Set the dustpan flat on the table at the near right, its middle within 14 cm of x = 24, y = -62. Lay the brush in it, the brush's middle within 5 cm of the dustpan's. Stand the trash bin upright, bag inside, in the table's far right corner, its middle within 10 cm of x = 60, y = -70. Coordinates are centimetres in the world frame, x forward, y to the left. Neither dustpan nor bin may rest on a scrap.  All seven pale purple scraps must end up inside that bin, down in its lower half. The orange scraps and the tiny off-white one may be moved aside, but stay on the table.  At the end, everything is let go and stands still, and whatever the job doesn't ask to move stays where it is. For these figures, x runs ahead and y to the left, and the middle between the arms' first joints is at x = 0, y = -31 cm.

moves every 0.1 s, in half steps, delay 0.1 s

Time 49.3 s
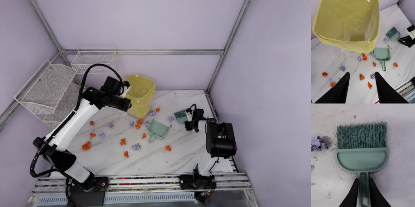C551 R562722385490585552597498522021 L458651374527582550591496458051

R496512485492500501490 L419524465492466501500
R496512485492500501490 L435516475494472499500
R496512485492500501490 L435514475496472499500
R496512485492500501490 L432522471494472501500
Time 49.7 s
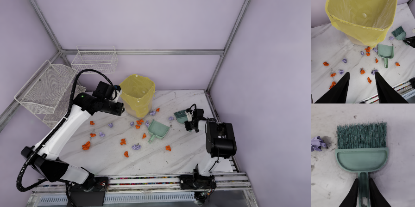C551 R562722385490585552597498522021 L448654368521584549595493470051

R496510487492500501490 L421532463492468501500
R496510487492500501490 L437520474496474501500
R496510487494500501490 L438520472496474501500
R498510489494500501490 L434526469493472503500
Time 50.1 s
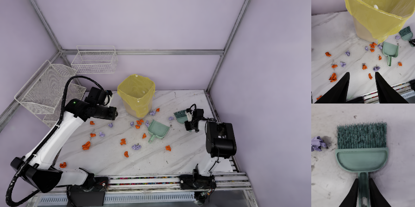C551 R562722385490585552597498522021 L439658362517586548598491482051

R498508489494500501490 L421536463489468502500
R496510487494500501490 L436528471493474503500
R498508489 L436528469493474503500
R498508489 L435532465491474503500
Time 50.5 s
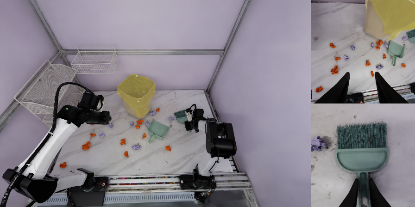C551 R562722385490585552597498522021 L430662356512588547599489495051

R498510489494500501490 L423538459489470502500
R498508489 L440528468491476503500
R498508489 L443530466489478502500
R498508489 L439536464489476502500
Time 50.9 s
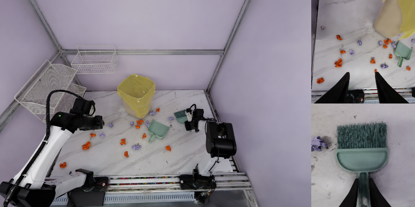C551 R562722385490585552597498522021 L420666351506589545599489509051

R498508489 L426544456488472502500
R498508489 L445534463490480500500
R498508489 L447532465490480500500
R498508489 L445536463488480500500
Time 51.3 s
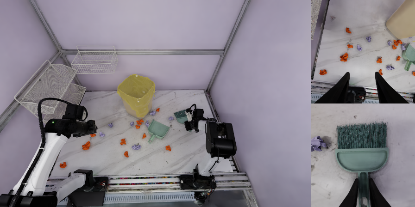C551 R562722385490585552597498522021 L410671345500591542597489524051

R498508489 L432546455486476502500
R498508489 L449536463488484502500
R498508489 L451534464488484502500
R498508489 L445536463486484500500
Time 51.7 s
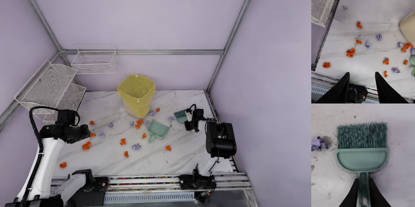C551 R562722385490585552597498522021 L401676339495592538592490537051

R498508489 L433546453484478499500
R498508489 L451536464488486500500
R498508489 L455536466488488500500
R498508489 L449536467488486500500
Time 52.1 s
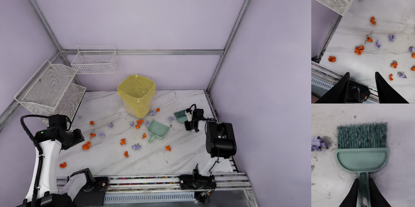C551 R562722385490585552597498523021 L392682333491594532586491550051

R498508489 L431544461486478500500
R498508489 L452534474488486502500
R498508489 L451534478488488500500
R498508489 L445536479488486500500
